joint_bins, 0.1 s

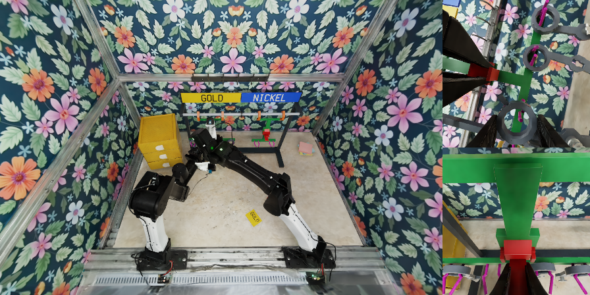R joints 53 138 142 -41 46 29, 472 105 251, 90 0 -43, 0 -100 -1, 16. L joints -15 108 35 82 14 78, 442 149 193, 87 -47 15, 6 -21 -98, 40. Camera -117 68 886, 63 -1 -77, -1 -100 0

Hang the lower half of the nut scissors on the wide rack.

128 128 127 128 128 128 7 128 128 128 128 128 128 80
